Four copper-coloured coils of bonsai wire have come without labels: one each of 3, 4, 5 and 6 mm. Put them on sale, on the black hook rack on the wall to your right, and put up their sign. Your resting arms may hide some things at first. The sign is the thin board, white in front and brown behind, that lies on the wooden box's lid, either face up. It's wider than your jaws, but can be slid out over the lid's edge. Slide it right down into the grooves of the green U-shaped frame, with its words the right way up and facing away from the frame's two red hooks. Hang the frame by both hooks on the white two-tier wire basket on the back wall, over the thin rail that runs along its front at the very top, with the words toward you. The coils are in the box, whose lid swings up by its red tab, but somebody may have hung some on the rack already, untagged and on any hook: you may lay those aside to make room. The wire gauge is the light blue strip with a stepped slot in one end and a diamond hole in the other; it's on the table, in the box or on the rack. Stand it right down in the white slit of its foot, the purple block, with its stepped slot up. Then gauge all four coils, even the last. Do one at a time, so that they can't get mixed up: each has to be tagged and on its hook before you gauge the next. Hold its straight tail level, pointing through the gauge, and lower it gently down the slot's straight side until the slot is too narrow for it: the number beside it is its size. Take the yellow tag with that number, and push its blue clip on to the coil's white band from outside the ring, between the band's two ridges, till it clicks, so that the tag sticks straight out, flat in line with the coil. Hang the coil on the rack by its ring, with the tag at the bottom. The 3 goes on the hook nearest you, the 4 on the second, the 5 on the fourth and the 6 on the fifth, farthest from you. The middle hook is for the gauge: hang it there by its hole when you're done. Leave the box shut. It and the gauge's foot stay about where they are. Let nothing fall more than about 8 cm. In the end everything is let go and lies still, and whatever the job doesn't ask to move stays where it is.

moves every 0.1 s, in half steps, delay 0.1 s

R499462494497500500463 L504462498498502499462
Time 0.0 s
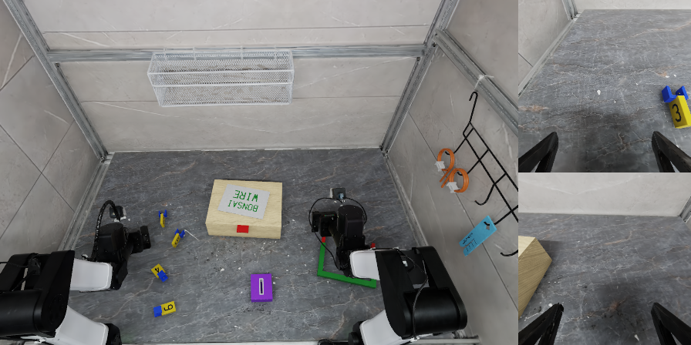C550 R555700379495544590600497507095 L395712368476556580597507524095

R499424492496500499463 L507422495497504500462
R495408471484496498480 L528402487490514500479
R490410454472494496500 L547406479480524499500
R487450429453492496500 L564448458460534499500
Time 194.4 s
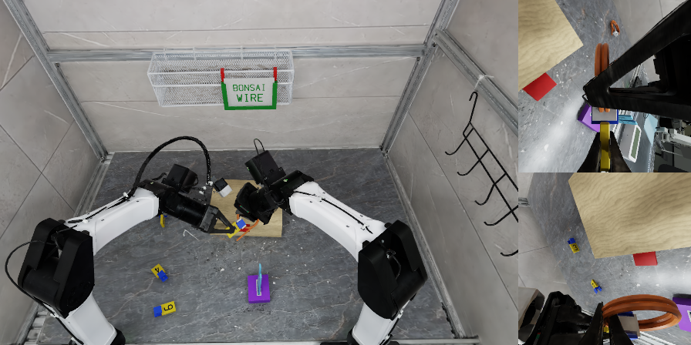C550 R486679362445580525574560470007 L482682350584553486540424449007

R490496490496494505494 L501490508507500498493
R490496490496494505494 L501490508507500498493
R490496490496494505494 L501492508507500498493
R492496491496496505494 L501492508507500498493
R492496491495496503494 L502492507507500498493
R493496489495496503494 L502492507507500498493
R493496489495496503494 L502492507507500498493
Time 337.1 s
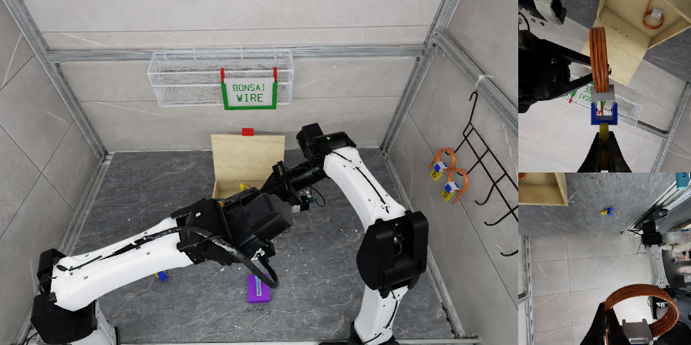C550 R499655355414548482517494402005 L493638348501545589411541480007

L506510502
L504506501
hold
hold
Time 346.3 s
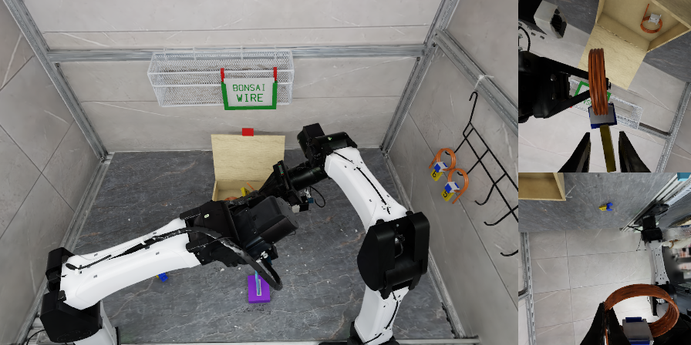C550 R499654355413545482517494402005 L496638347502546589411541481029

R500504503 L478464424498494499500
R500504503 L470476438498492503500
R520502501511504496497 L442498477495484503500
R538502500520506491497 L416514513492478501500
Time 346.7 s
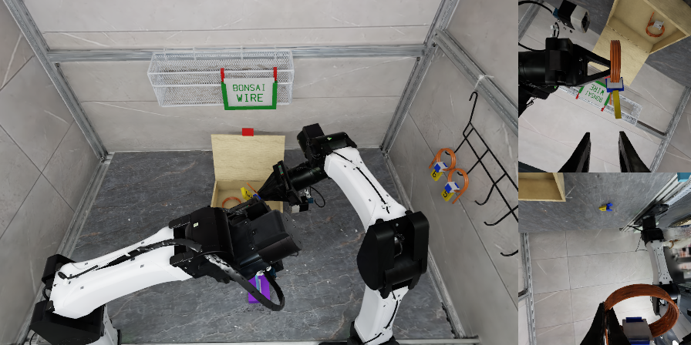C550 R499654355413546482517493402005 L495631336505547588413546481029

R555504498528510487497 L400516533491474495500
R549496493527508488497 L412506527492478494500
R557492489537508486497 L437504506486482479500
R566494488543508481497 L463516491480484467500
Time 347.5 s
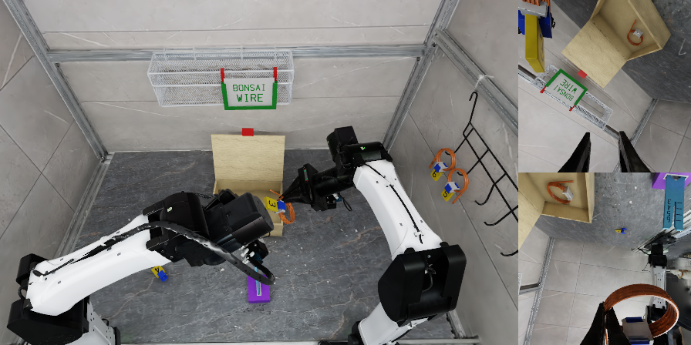C550 R517654353421561506509521403005 L482637341499559581432559456029

R573508494553506463497 L472536480469474455500
R575508496552504460497 L475536480469472455500
R575506498551504459497 L476536481469470455500
R574506500552504457497 L476538481469470458500
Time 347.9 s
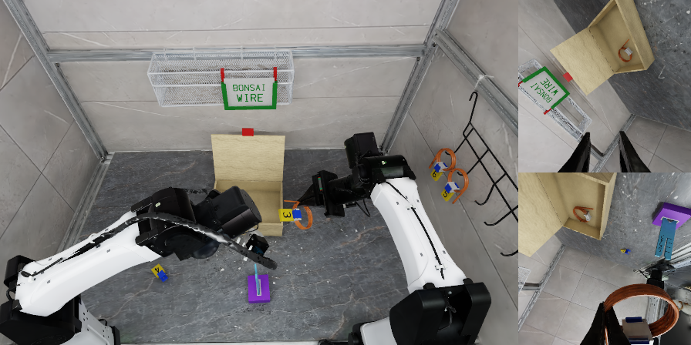C550 R527654350432570522511540409005 L479641340503568573452565441029

R574506500550504456497 L476536481469468458500
R574504500550504453497 L478534480469466458500
R576502501548504452497 L481532479469466458500
R576502504547504450497 L481532479469466458500
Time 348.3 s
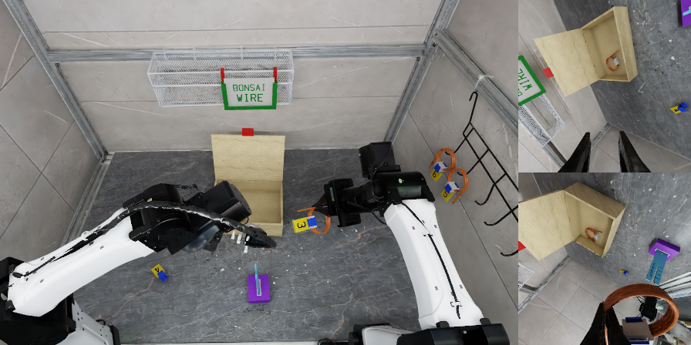C550 R537655348446575538518554418005 L476645338505577564475563427029

R577502505545506449497 L482532481469464458500
R579500506547506448497 L484530482469464458500
R579496506545506446497 L486530482469462458500
R581494508545508444497 L488530480469462458500
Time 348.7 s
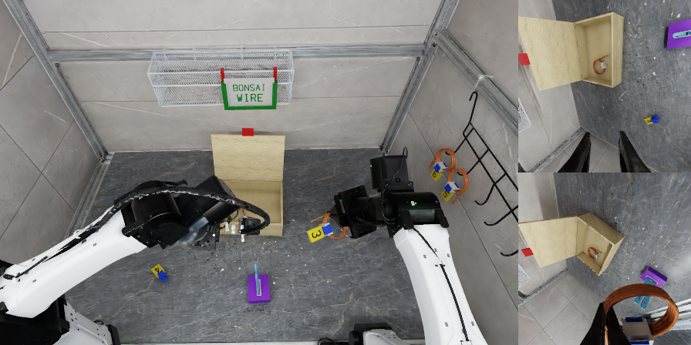C550 R546656345463577551529562427005 L473650337509583555500555417029

R581490508545508444497 L488530480470462461500
R582490509542510444497 L488528480470462461500
R584488510540510443497 L489526481470460461500
R584484510539512441497 L491528480471460462500
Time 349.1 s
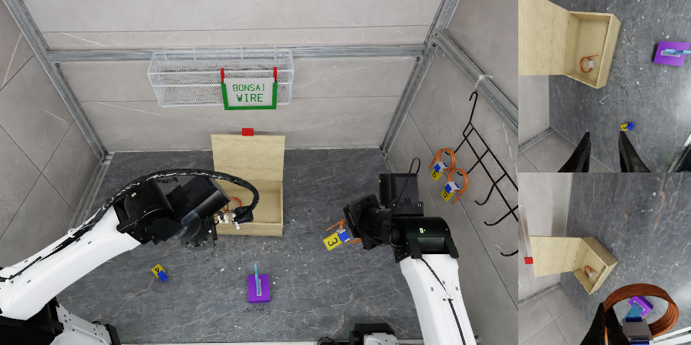C550 R556657343481575563542564436005 L471654336513588546525542413029

R584482510537514440497 L491526480470460464500
R585480509537516440497 L491526480470460464500
R586476507537518440497 L491526483470460464500
R589474507536520439497 L492526481470460464500
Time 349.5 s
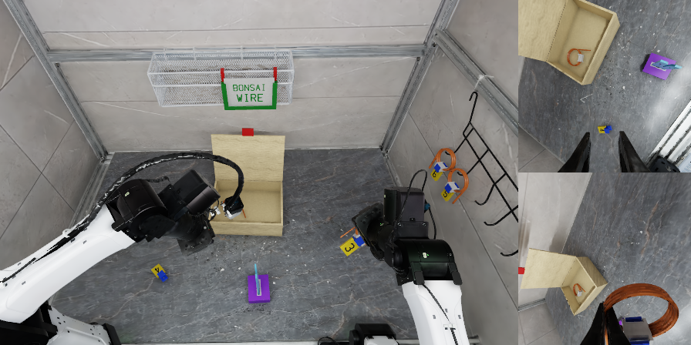C550 R565658341501570572555559442005 L469658335518591538548525416029

R589470504534522438497 L492524481469460465500
R589468504534524438497 L493524479469460465500
R590464502533526439497 L495524481469460465500
R591464501530530440497 L493524479469460465500
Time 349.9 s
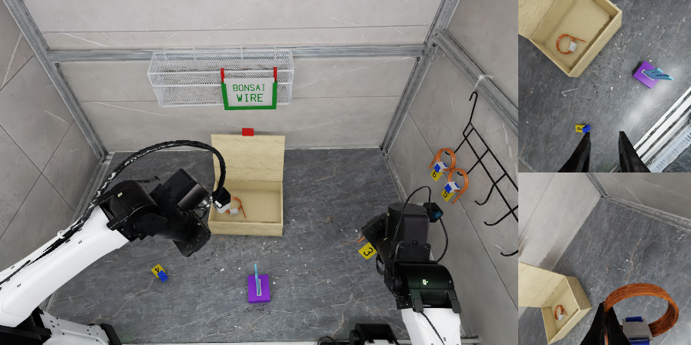C550 R575659339522559578566550443005 L466662334524592530568507427029

R591460498530532440497 L495522481469460465500
R588458496527534440497 L495522481468460467500
R589456491526538441497 L496522482468460467500
R588452488525540443497 L496524482468460467500
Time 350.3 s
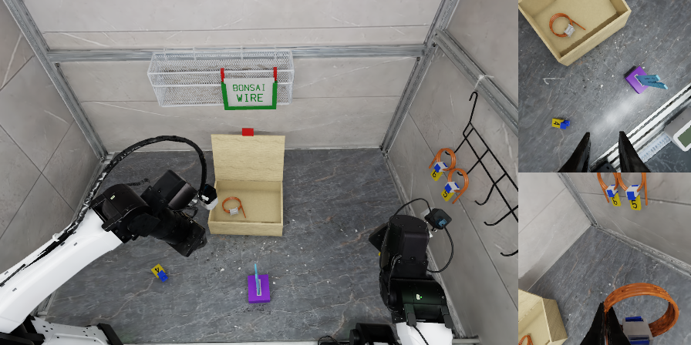C550 R585660337544547577570536439005 L464665333531592524581487443029

R589452484525544446497 L496524479468460467500
R587450480524546447497 L496522479468460467500
R584448477523548449497 L498520480468462467500
R580448474521550451497 L499520482466462468500
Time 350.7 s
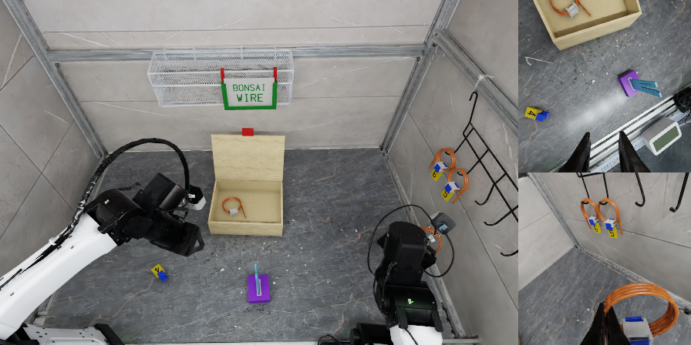C550 R595660336564533569567521428005 L462669332539590519589469465029

R578446470520554452497 L504514482476474476500
R574448467519556456497 L507506485484486482500
R571452462517558460497 L508500486492496488500
R566456458515560461497 L506500487493498492500
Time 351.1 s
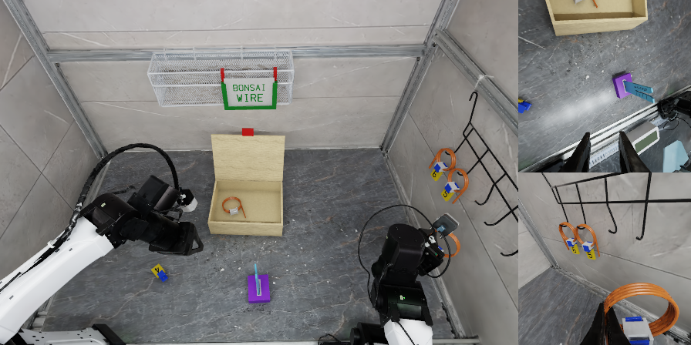C550 R605658334582518555554509416005 L462671332544589516589460478029

R553456450513560464497 L503502487495500493500
R542456444513562467497 L501502486495502493500
R544458448517548475497 L500502487497502495500
R548466456518534484497 L501502493
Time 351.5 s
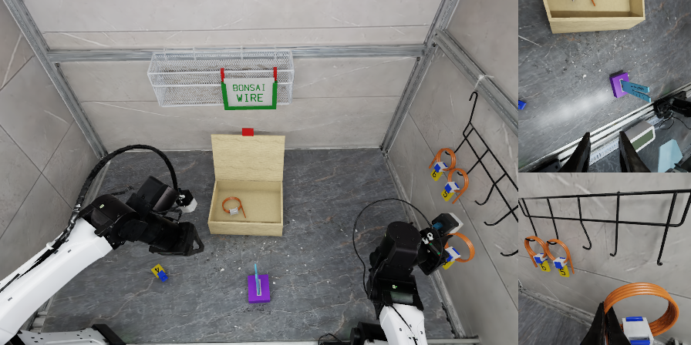C550 R611657330594506535535499406005 L462671330546588515588458479029

R546472465519522489497 L500502497
R531478476518512494497
R520486491515504494497
R518488494512502494497
